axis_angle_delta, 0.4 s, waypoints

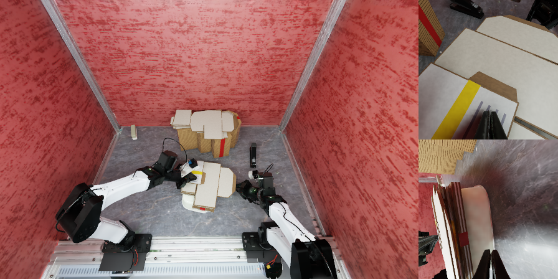R 223 -185 75, 50 65 -57, -23 -54 -81, 0. L 252 17 123, 21 -75 -63, -95 -30 4, 0. Camera -156 -41 891, 65 -2 -76, -2 -100 1

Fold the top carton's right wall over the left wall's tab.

right position: 3.6 4.2 9.1; rotation: -0.45 -0.22 -0.87 15.5
left position: -0.4 1.3 -2.6; rotation: 0.81 0.50 0.31 6.0
